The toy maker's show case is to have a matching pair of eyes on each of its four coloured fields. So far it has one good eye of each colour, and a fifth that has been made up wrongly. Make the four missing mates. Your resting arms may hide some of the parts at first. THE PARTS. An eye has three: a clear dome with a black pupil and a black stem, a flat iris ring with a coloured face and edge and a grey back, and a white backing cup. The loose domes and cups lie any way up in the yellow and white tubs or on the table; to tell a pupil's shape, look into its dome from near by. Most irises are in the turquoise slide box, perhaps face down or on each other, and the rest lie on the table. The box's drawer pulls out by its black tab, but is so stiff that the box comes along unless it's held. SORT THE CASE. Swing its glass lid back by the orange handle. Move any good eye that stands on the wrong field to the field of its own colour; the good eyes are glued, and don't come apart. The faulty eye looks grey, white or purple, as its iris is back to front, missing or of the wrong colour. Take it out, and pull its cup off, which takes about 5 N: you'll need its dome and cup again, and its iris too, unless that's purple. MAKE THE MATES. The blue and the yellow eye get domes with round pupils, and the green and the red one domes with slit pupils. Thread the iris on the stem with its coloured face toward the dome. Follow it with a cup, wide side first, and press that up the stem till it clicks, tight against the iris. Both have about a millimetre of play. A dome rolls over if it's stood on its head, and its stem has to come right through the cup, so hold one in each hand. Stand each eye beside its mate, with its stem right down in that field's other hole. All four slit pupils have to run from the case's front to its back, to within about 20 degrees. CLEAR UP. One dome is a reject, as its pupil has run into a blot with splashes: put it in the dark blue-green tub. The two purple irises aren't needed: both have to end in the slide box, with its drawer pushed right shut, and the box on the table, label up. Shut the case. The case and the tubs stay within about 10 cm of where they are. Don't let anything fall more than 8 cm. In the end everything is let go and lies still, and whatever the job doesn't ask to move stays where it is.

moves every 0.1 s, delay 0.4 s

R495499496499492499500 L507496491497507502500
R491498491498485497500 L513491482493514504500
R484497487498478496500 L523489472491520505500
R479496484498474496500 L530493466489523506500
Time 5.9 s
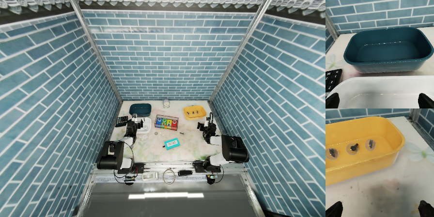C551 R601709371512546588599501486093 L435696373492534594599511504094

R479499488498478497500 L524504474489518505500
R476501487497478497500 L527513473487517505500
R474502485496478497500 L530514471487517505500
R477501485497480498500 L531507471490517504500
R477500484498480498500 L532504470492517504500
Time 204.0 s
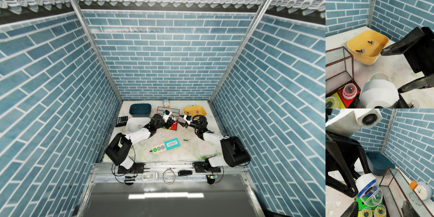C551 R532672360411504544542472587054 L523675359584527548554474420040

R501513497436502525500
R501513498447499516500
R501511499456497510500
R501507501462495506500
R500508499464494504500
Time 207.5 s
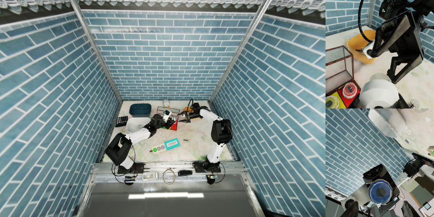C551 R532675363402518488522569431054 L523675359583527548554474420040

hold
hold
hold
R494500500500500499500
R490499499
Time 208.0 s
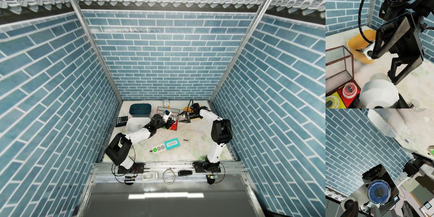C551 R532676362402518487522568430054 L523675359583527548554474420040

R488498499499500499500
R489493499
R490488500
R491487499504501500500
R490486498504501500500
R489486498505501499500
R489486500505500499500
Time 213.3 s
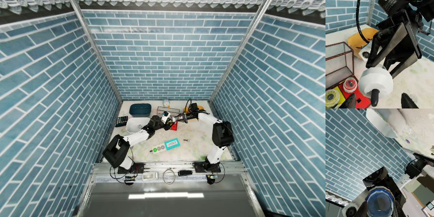C551 R525676361403519488522566429030 L519675356584527548554474420054

R496515495509493487490 L456503506497481501500
R495519495508494487490 L456505506497481502500
R494517497510494487490 L454506506497481502500
R494514500510494488490 L455507505497482502500
R492513502512494488490 L453506505497481501500
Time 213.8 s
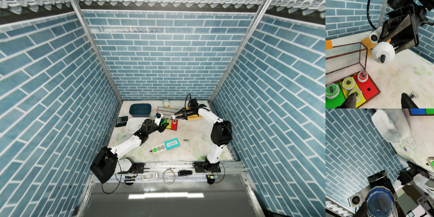C551 R524670365405529488531579447030 L505671352576523560565475428054

R491515503513494487490 L452507505497481501500
R491516502511495488490 L457508504497482501500
R488517504513494487490 L456507503497481502500
R486519506515494486490 L454507503497479502500
R490517506511495488490 L463507502497483501500
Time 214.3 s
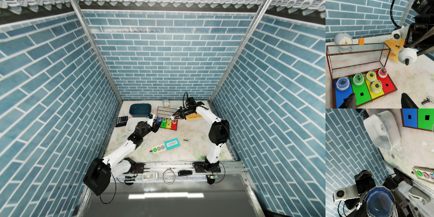C551 R522672365410541487543581461030 L491671353564523573577474441054

R488518506513495488490 L476508501497488501500
R487520508515495486490 L488509501496493502500
R482522509518494485490 L492508501497495502500
R478522511521493484490 L493506500497496501500
R478523514523493484490 L494505500498497501500
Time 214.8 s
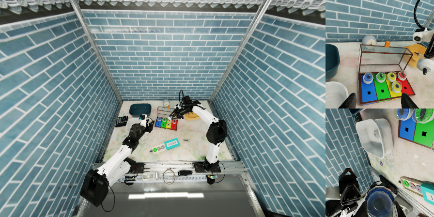C551 R516674365418556489557580482030 L475671354546523586588474460054

R479524517524493484490 L496504500498498501500
R479524518524493484490 L497503499
R479524518525494484490 L498501500
R480523518525494484490
R480522519526494484490
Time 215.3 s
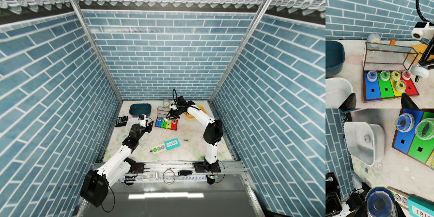C551 R507680366429570495570572506030 L473672354542525587590474464054

R481522520526494484490
R482521521526494484490
R483520520527494485490
R484518521527494485490
R486517520527494485490
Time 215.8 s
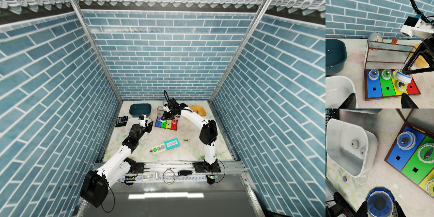C551 R498687367442581508578553532030 L472673354541526587590474465054

R488520519527494485490
R492523518526495484490
R494524516526495484490
R497527515519497488490
R500528514513500492490
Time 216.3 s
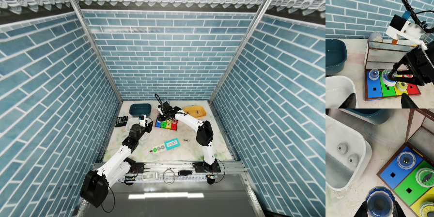C551 R491691370453584526580527554030 L472673354541526587590474465054

R501528514509502496490
R501522512506503497490
R501520511505503498490
R501517510504503499490
R501518508503503499490
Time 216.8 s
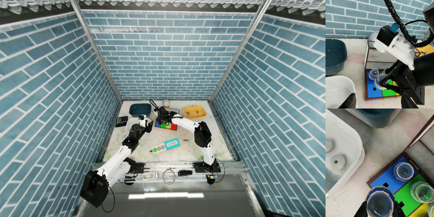C551 R488698371461583539576505565030 L472673354541526587590474465054

R502520507503503499490
R502520507503503499490
R502521506502503498490
R502519507502503498490
R502516507502503499490
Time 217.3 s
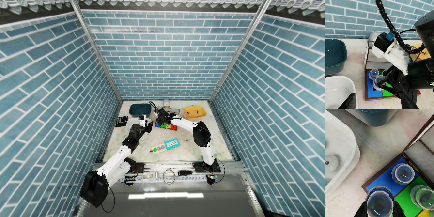C551 R488703372462582542576503565030 L472673354541526587590474465054

R502513506503503499490
R502512505502503499490
R502510505502503498490
R503509506502503498490
R503509506502503498490
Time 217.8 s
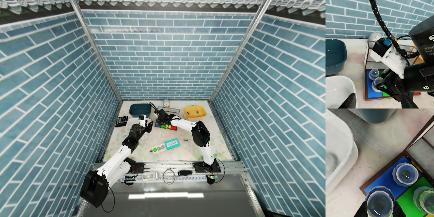C551 R488706372462582542576502565030 L472673354541526587590474465054

R503509505502502499490
R502507503
R501504502
hold
hold
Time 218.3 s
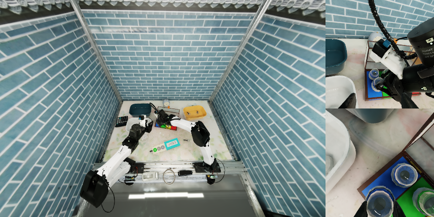C551 R488707373463582544577501564030 L472673354541526587590474465054

hold
hold
hold
hold
hold
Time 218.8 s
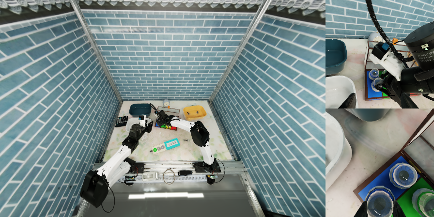C551 R488709374464582545578500563030 L472673354541526587590474465054

R500499498
R501499497
R501499497
R501499497
R501499498
R501498498
R501498498
R501498498
R501498498
R500496499
R500496499
R500496499
R500496499
R500496499
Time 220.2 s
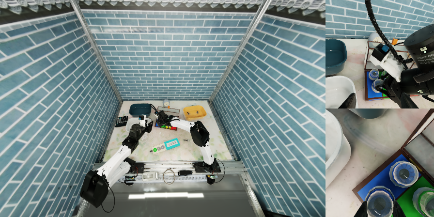C551 R489710373464582544578500563030 L472673354541526587590474465054

R500496499
R500496499
R500496499
R500496499
R500497500
R500498500
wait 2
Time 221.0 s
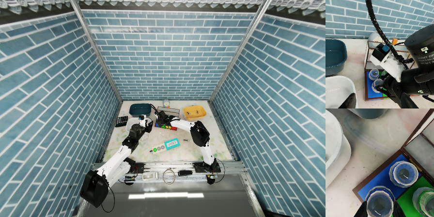C551 R489710373464582545578500563030 L472673354541526587590474465054

hold
R499500499
R498499498
R498499498
R498498499
R498498500
R499498501
R499498501
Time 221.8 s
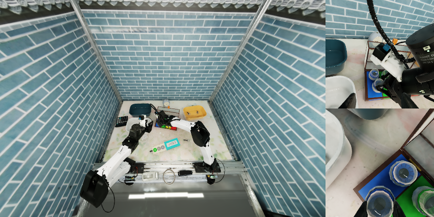C551 R489709373464582544578500563030 L472673354541526587590474465054

R499498501
R499498501
R499498501
R499498501
R499498501
R499498502
R500498502
R500498502
R500498502
R500498502
R500498501
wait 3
R501502501
R501503501
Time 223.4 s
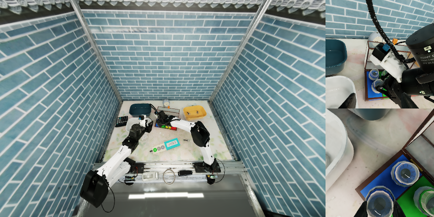C551 R488709373463582545577500563030 L472673354541526587590474465054

R501505501
R501507501
R501508501
R500510501
R499513501
R498515502
R499517502
R500517502
R500518501
R501518500
R501518500
R501519500
R501519499
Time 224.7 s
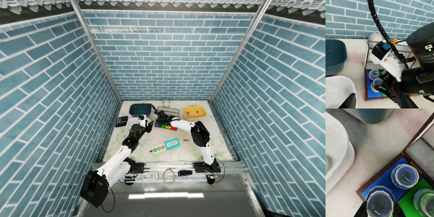C551 R488708373462581546578500563030 L472673354541526587590474465054

R502519498498500497490
R502517498498500497490
R502509498
R501506498
R501502498
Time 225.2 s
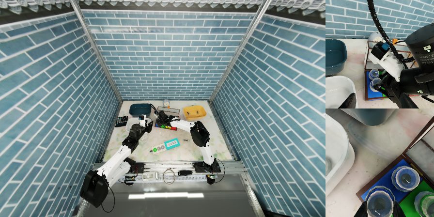C551 R487709374462580546578500563030 L472673354541526587590474465054

hold
hold
hold
hold
hold
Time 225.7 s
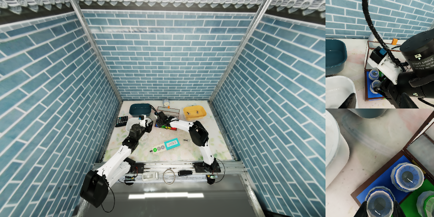C551 R488713374464581546578499563030 L472673354541526587590474465054

R501500499499500500515 L485500499
R501500499499500500515 L470500499499500501500
R501500499499500500511 L459501497
L462505493498504502500
L467510491498508503500
L470513490497509503500
L486513490497510502500
L503512490497511501500
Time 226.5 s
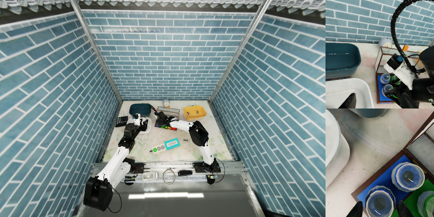C551 R488713374464581546578499563044 L461670356535524590592473471054

L513511491497510501500
R500495499 L511511493497507501500
R501491498 L508511494497505501500
R502486497 L506511495497504501500
R502482497 L505510496497503501500
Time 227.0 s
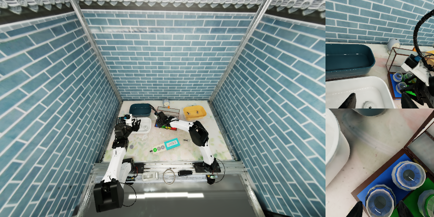C551 R488713373464582545578500563044 L446670356536523590592474470054

R504470495 L503509497497502500500
R506457493 L502506498
R504456488502493499500 L502503499
R501462484501487496500
R497475476500481492500
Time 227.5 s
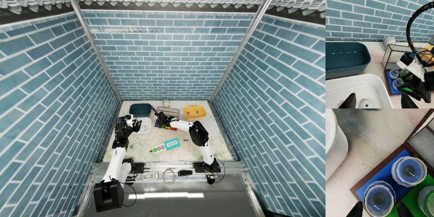C551 R489714372466583544578499563044 L448671355540525589591475466054

R494483469499477490500
R493487461498475490500
R492486458498475490500
R491485456499475491500
R490484455500476491500
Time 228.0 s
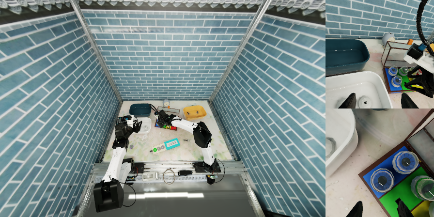C551 R491706367467586538571496570044 L449673354541526587590474466054

R492482468501482495500
R493483468500483495492
R493485467500482495492
R494485473501485496495
R492488467500483496500
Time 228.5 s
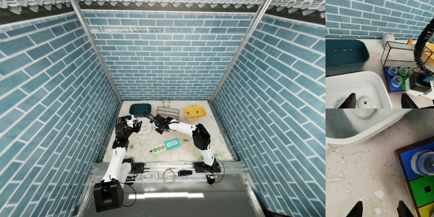C551 R488709350472593524546492588044 L449673354541526587590474466054

R491490463499482495500
R492489470500485496500
R492493467499483495500
R492497465499482493500
R494498473499485494500
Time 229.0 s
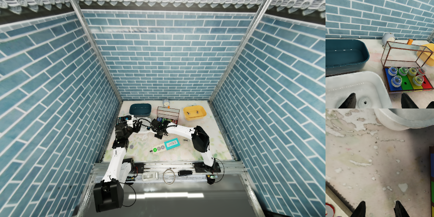C551 R487710338477596516528490596036 L449673354541526587590474466054

R494504471498484492500
R497510472497484490500
R499512475497485490500
R500512476497485490500
R500509479497485492500
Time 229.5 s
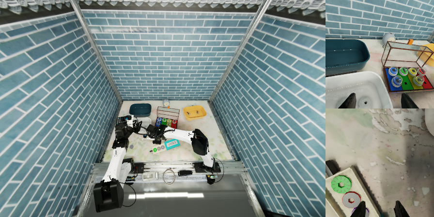C551 R483709325480597511507490599036 L449673354541526588590474466054

R499507482497486493500
R500507484497488493500
R500505488498491494500
R501505489498492494500
R501506490498491494500
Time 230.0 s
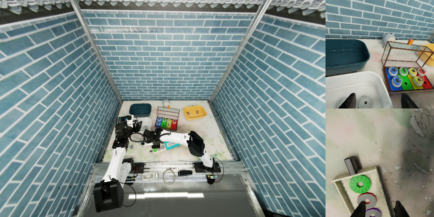C551 R482713317489599506490493599036 L449673354541526588590474466054

R501507490498490494500
R501508489497489493500
R502508488497489493500
R502505491498491494500
R503503492498494496500
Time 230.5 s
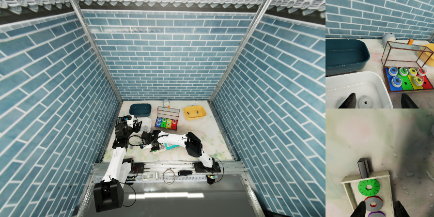C551 R481714313492600504481494598036 L449673354541526588590474466054

R503501495498496497500
R502501496498497497500
R502501496498497497500
R502501496498498498500
R503502496
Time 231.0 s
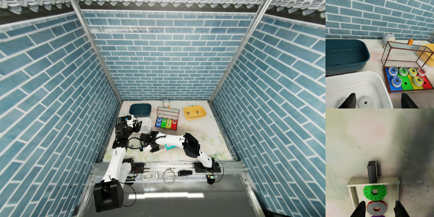C551 R481717311497600503471497596036 L449673354541526588590474466054

R502502497
R502502498
R501502498
hold
hold
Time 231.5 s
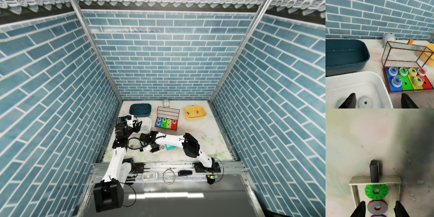C551 R481716311498600501469498595036 L449673354541526588590474466054

hold
hold
hold
R502503500
R504505500
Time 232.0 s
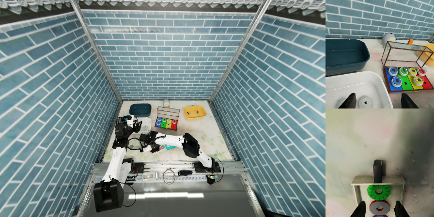C551 R481717310499600501469499595036 L449673354541526588590474466054

R505507500
R502506500
R498503502
R496503502502500503500
R497501502502500503500
R498500502
R497497502
R497496502
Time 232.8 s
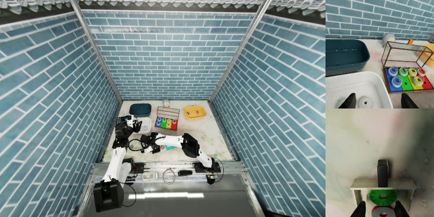C551 R483721309502600500469501595036 L449673354541526588590474466054

R498496502
R498496502
R498496502
R498496502
R499496502
R499496502
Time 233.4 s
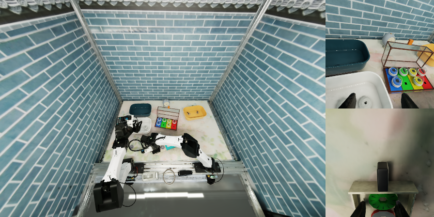C551 R483722309501600500469500595036 L449673354541526588590474466054

R499496501
R500496501
R500496500
R500496500
R500497500
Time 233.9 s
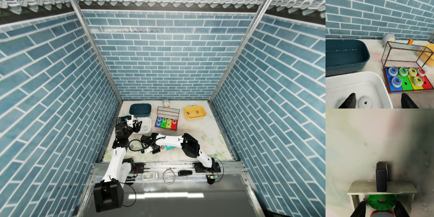C551 R483722309500600501468499595036 L449673354541526588590474466054

R500498500
hold
hold
hold
hold
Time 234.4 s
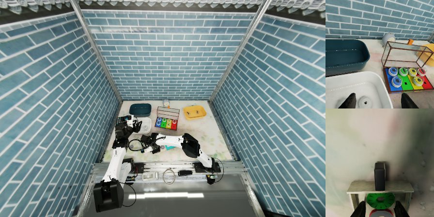C551 R483721310499600501468498595036 L449673354541526588590474466054

R500499500500500500509
R500499501500500500509
R500499501500500500505
hold
R500502501
R500505501
R500507501
R500510501
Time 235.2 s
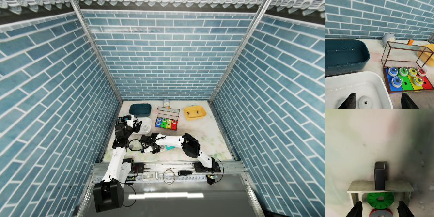C551 R483721310499600501468498595044 L449673354541526588590474466054

R501510501
R501509500
R501508501
R501507500
R501507500
R502507500
R502506500
R501505500
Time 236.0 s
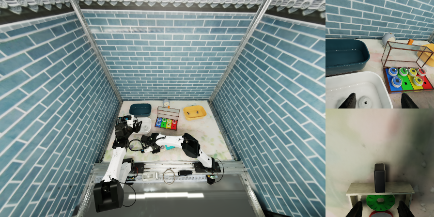C551 R483722310499600502468498595044 L449673354541526588590474466054

R500503501
R500503501
R500503500
R500503500
R500503500
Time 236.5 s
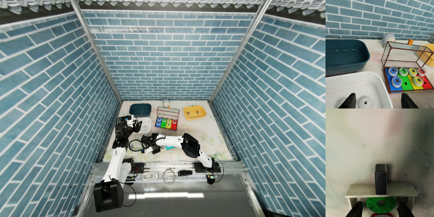C551 R483723310499600501468498595044 L449673354541526588590474466054

R500503500
R500503500
R500503500
R500503500
R500502500
R500502500
R500502500
R500502500
R500502500
R500502500
R500502500
R500502500
R500502500499500499492
R500502500499500499492
R500502500500500499484
R500502500500500500484
R500501501501500500484
R500502501501500500484
R500502501500500500492
R501501501500500500492
R500501501500500500492
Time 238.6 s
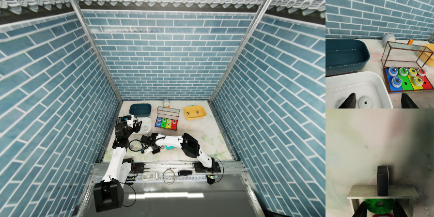C551 R483723309500600500468500595033 L449673354541526588590474466054

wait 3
R500498501
R501495501
R501491501
R501488501
R501485502 L502500497505505502500
R501482502 L505500493511511504500
R501470501 L509502490515516506500
R503458500 L513506488516518507500
R505457501496504506490 L519504488518520508500
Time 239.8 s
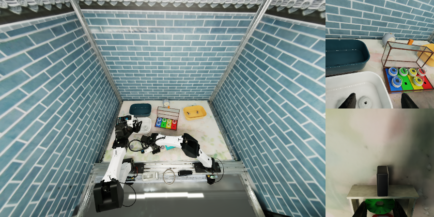C551 R483723309500600500468500595033 L449673354541526588590474466054

R509461502491508512490 L521501487520521509500
R514463504487511517490 L523500487521521509500
R509457507486513524490 L524500487522521509500
R502453508487513528490 L526500487522520509500
R498453507487513530490 L528501487523520508500
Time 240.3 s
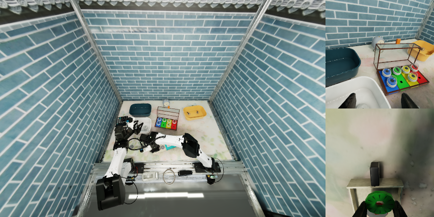C551 R482718311498600501469499595033 L453674352555515582584485447054

R499455507486512530490 L531500486523520508500
R501456508485512530490 L532501486523520508500
R503456511485512530490 L532500486524520508500
R504454511486511530490 L532502486524519508500
R504453512487511531490 L533504486524519508500
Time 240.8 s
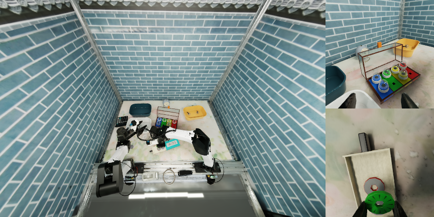C551 R491713316479597488484509598033 L461676350572504569569504428054

R505452512487510531490 L533503487524518508500
R505452512487510531490 L533503489525518507500
R506452513487510531490 L533503492525517507500
R506452512487510531490 L532506493524517507500
R507451513488509531490 L532508492522517507500
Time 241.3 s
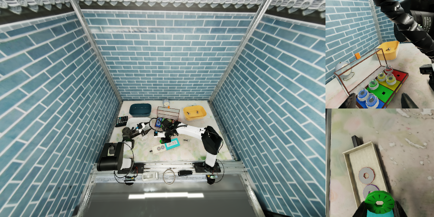C551 R497709323455587480497521598033 L473678347586497551550523417054

R506451513488509531490 L532511493521517506500
R506451513489509531490 L532516493519517507500
R505452511490508530490 L529518494518516507500
R503453509491506528490 L525518495515515506500
R501454508494504525490 L519520496510512506500
